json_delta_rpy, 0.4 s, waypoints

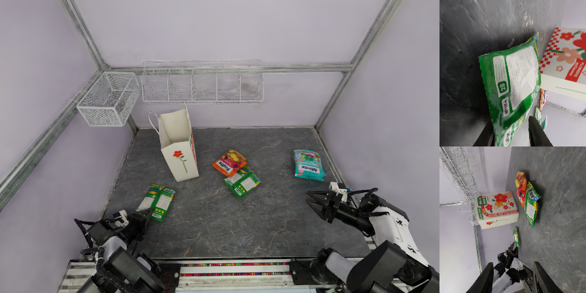R 213 -281 170, 62 74 -27, -22 -17 -96, 45. L 208 351 38, 79 -31 -53, 51 -16 85, 35. Camera -47 58 792, 64 -1 -77, -2 -100 0

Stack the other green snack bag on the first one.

{"right": {"rotation": {"roll": -0.1, "pitch": -0.1, "yaw": 0.0}, "grip": 0.47}, "left": {"position": {"x": -23.1, "y": 9.0, "z": 1.3}, "rotation": {"roll": 1.1, "pitch": 0.7, "yaw": 0.3}, "grip": 0.46}}
